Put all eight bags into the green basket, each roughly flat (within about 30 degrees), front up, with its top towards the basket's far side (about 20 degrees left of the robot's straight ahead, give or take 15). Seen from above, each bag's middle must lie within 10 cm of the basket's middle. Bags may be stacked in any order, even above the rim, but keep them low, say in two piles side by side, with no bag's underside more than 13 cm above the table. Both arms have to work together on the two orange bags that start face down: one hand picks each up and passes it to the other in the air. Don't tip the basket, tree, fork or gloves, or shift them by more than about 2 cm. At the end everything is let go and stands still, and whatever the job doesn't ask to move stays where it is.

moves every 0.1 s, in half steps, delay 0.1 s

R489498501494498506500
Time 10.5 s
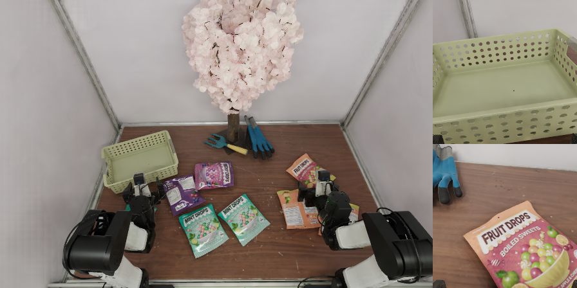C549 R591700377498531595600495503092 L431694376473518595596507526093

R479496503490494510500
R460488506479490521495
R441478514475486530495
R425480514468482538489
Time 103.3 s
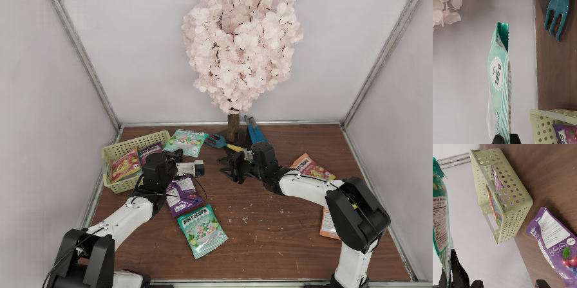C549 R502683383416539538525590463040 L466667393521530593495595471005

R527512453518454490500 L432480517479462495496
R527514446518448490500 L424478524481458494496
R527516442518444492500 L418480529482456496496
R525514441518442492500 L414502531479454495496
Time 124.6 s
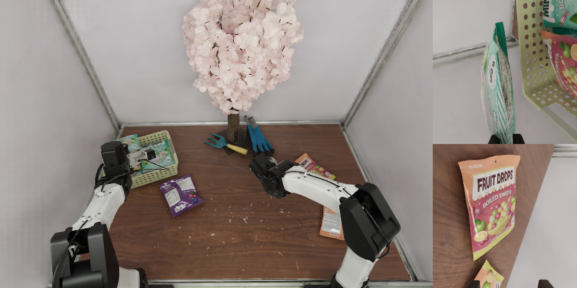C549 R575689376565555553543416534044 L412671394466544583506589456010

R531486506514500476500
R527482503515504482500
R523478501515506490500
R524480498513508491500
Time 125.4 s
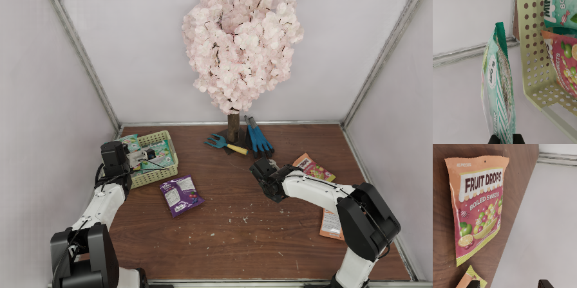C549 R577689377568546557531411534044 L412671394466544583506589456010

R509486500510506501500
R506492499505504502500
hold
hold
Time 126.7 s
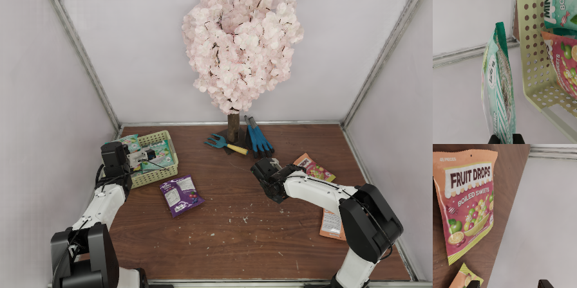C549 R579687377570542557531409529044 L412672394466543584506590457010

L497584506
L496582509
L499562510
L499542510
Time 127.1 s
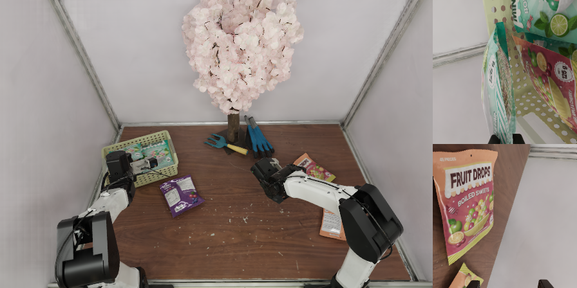C549 R579687377570542557531409529044 L412686393467547582507588453010

L499522507503502501525
L500512504500502500525
L505516493485502494518
L512526480471502489500
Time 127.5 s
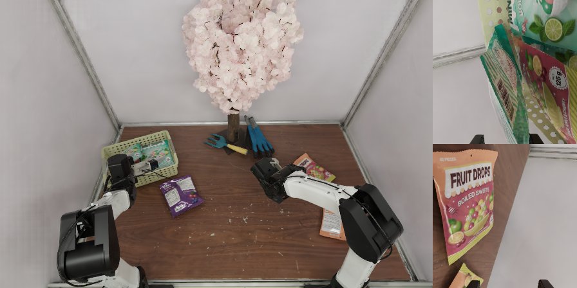C549 R579687377570542557531409529044 L412687395467544584507589456033

L516530471457500485500
L520530462451500481500
L520526457455500484500
L521532452460502485500
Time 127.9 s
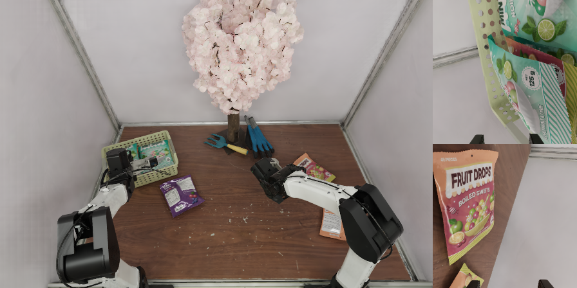C549 R579687377570543557532410529044 L412686394469554578511584446034

L526504440466502489500
L531466433475502491500
L542450431484500495500
L552456433489498497500
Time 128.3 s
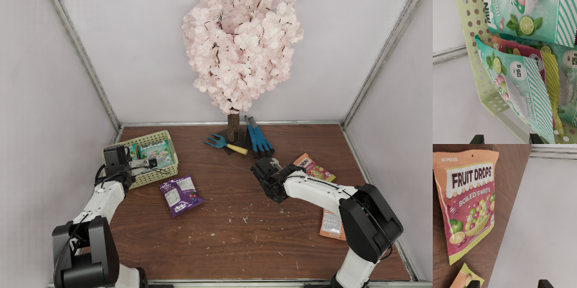C549 R579687377570543557532410529044 L414681388471562573514578440034

L564502433486496496500
L565538432485494497500
L563558431485490497500
L558562431487488501500
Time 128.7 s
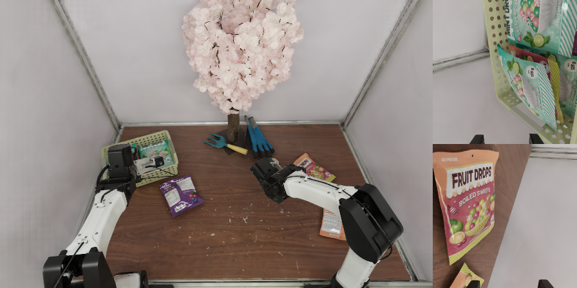C549 R579687377570543557532410529044 L426674381473558577514581443034

L554550436489486501505
L550542438495486503505
L549538439496484505500
L546538438496484505500
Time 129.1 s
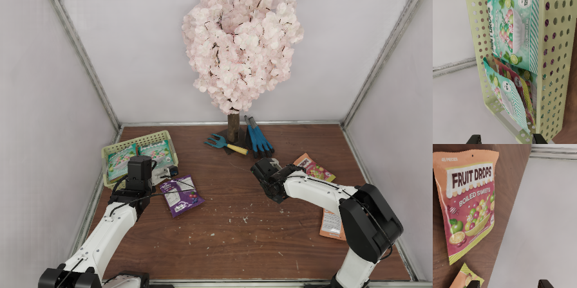C549 R579687377570543557531410529044 L437677375473557578515582445038

L543538442496482505500
L540538439497482506500
L537540439497480506500
L536538437496480509500
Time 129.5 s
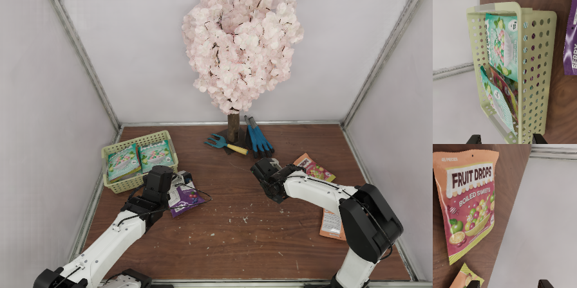C549 R579687377570543557531410529044 L449678369473554580517584449038

L532536437499480510506
L530538438498480513506
L528540439497480515500
L526540440498478517500
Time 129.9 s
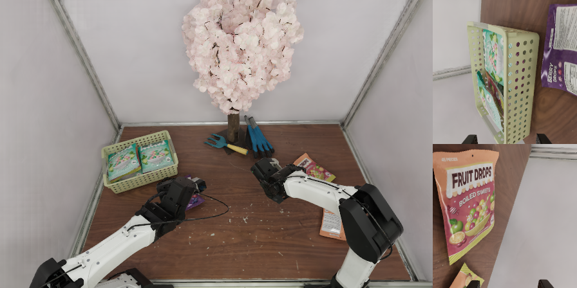C549 R579687377570543557531410529044 L460680363472551581520586453043

L525528443501478515500
L527514446506480515500
L525506450508480514500
L518506454509482516500
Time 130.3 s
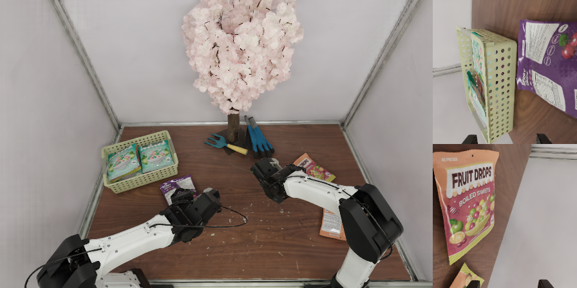C549 R579687377570543557531410529044 L470685355468550580521586454043

L506506460507484517500
L495502466506486519500
L491498471506488519500
L491496475506492519500
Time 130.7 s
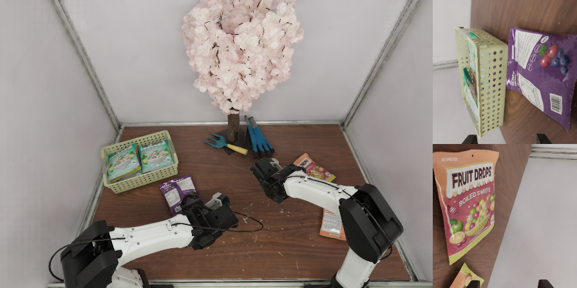C549 R579687377570543557531410529044 L477687351464549580525587458043

L489494476505494522500
L488494479504496523500
L490492482504496523500
L490492482504498523500
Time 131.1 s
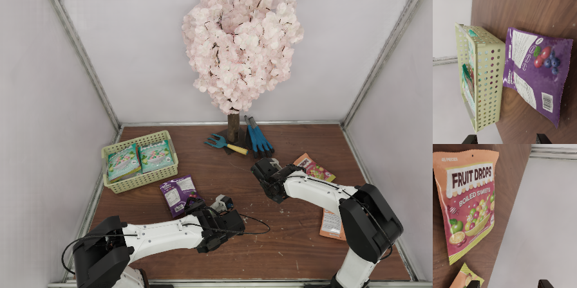C549 R579687377570543557531410529044 L479687349463548580527588460043

L490492482505498525500
L485492485503500526500
L483490489501500527500
L477488492500500525500
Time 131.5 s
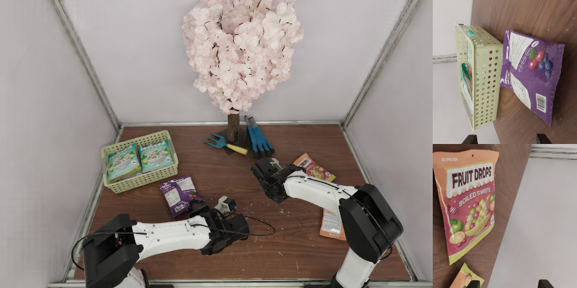C549 R579687377570543557531410529044 L481688347462547580529588462043

L480488493500502525500
L480490493501502527500
L478492494501502527500
L480492493500502525500
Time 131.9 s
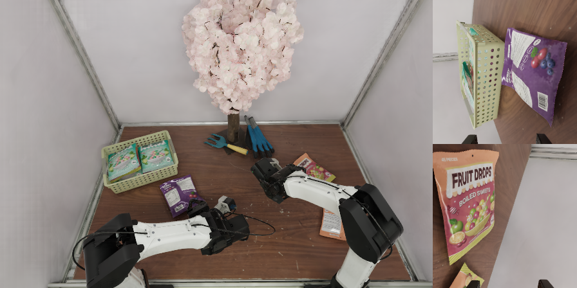C549 R579687377570543557531410529044 L481688347461546580527589463043

L483492494499502519500
L485492494498502513500
L491496496498502508500
L495498498
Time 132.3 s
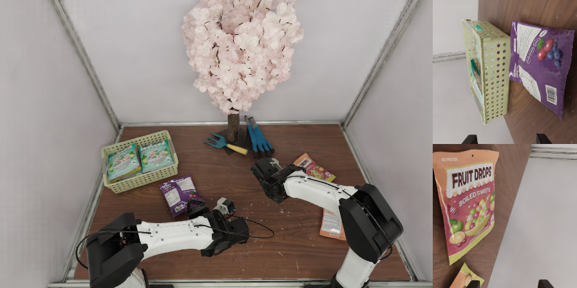C549 R579687377570543557531410529044 L479687347458542580520591463043

hold
hold
hold
L496512502
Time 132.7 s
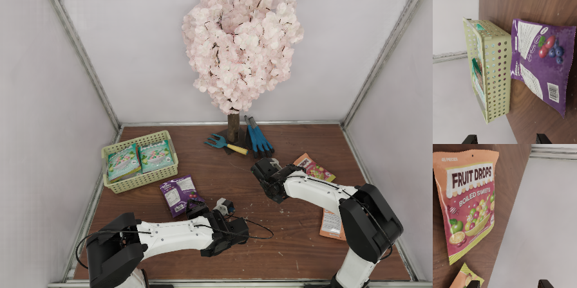C549 R579687377570543557531410529044 L479686346457542580518591462043

L496524505
L491548509
L490566515
L488578520
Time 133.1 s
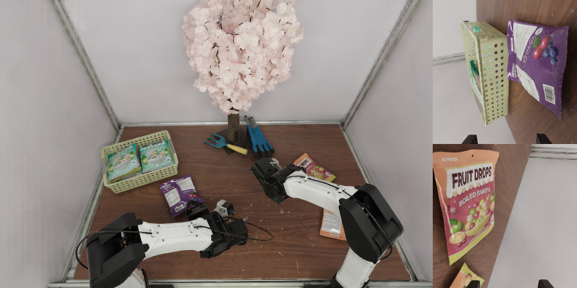C549 R579687377570543557531410529044 L478691347458542581517591461043

L491582525
L496584525
L500582525503500494500
L503580521503500494500
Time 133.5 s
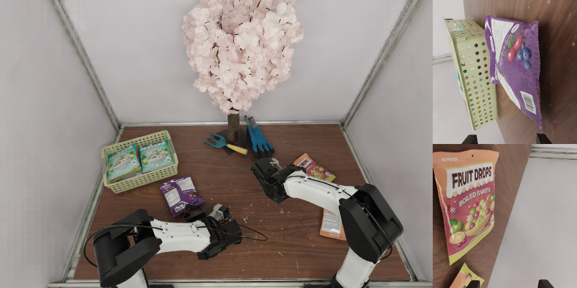C549 R579687377570543557531410529044 L475702349457542580515590460043

L502576520503500494500
L500558521505500493500
L497542524505500493500
L493524533505498493500
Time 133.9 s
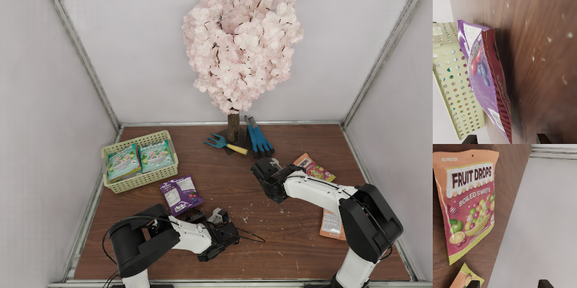C549 R579687377570543557531410529044 L474712351457542580515590460043

L488514541503498494500
L482510546
L480512547
L482512546
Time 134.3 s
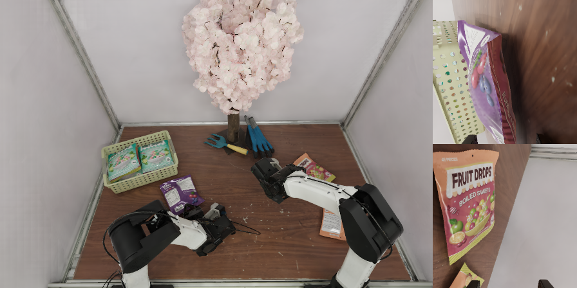C549 R579687377570543557531410529044 L471713357455540580516591463043

L485512547497504495500
L491512542496506493500
L496512534496508493500
L503510521498508492500
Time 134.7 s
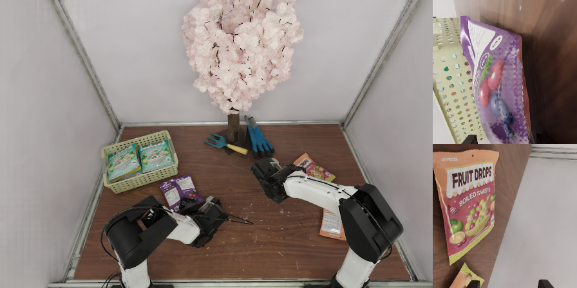C549 R579687377570543557531410529044 L467713363454540579516591463043

L507508512498506492500
L508502507498504492460
L507496505499504489460
L506490506500502491476
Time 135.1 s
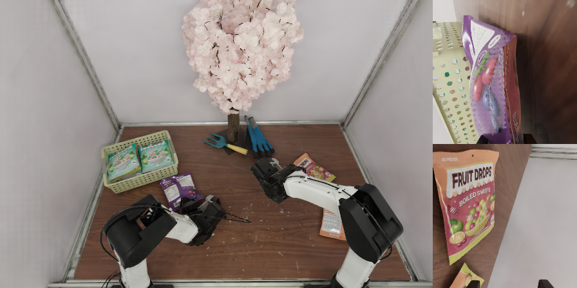C549 R579687377570543557531410529044 L467713364455540580514591462023

L506488506500502491481
L506478506500502491481
L506464506500502491481
L508430510501502490490
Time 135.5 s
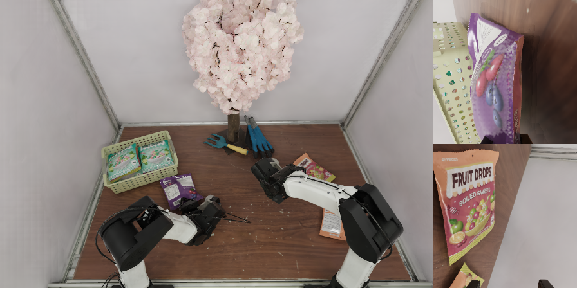C549 R579687377570543557531410529044 L467711364456542580514591460019

L507402512504500491490
L508392514504500491490
L501400511503498494490
L497440506
